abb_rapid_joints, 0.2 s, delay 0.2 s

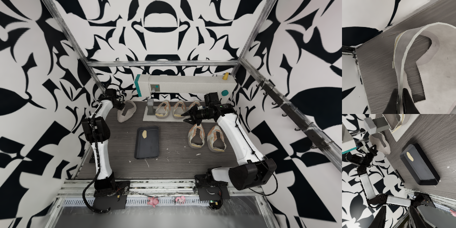R joints 7 78 82 -60 -46 65, 301 -150 295, 30 75 -59, -55 -36 -75, 29. L joints 7 139 127 -40 -2 35, 612 359 99, 57 7 -82, -39 -85 -35, 5. Camera -71 -41 802, 62 -5 -78, -7 -100 1
T_ROB_R: MoveAbsJ [6.7,78.3,81.9,-60.4,-45.9,64.7], vmax, fine, tool0;
T_ROB_R: g_MoveTo 29.2;
T_ROB_L: MoveAbsJ [6.5,139.1,127.0,-40.4,-1.7,35.4], vmax, fine, tool0;
T_ROB_L: g_MoveTo 5.4;

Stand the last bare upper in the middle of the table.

T_ROB_R: MoveAbsJ [9.1,86.9,94.0,-65.0,-56.0,67.6], vmax, fine, tool0;
T_ROB_R: g_MoveTo 29.9;
T_ROB_L: MoveAbsJ [6.6,138.5,128.1,-43.0,-1.9,35.5], vmax, fine, tool0;
T_ROB_L: g_MoveTo 0.0;
